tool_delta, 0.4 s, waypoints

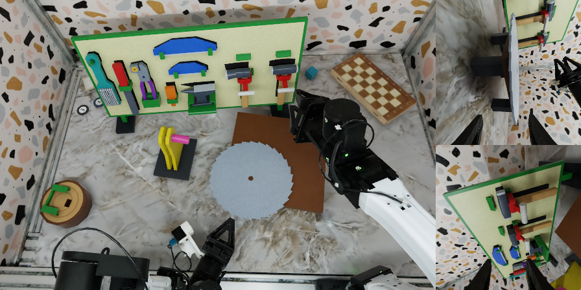R 143 610 403, -28 35 89, -19 89 -41, 40. L -21 775 158, 42 13 90, 14 -99 8, 49. Camera 860, -5 90 44, 100 6 0

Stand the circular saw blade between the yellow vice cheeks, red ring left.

R498485493507499501500 L498503496497501490501
